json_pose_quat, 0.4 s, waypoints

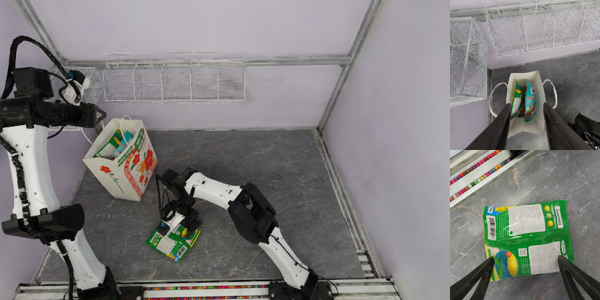R 213 105 49, -35 29 -89, 57 82 4, 96. L 440 333 403, 73 -18 -66, -23 -97 1, 49. Camera -112 -59 881, 64 -1 -77, -2 -100 0
{"right": {"position": [0.213, 0.105, 0.049], "rotation": [0.219, -0.288, -0.928, -0.088], "gripper": 0.096}, "left": {"position": [0.440, 0.333, 0.403], "rotation": [0.053, 0.905, -0.104, 0.410], "gripper": 0.049}}

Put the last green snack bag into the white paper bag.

{"right": {"position": [0.223, 0.105, 0.078], "rotation": [0.229, -0.277, -0.931, -0.063], "gripper": 0.097}, "left": {"gripper": 0.048}}
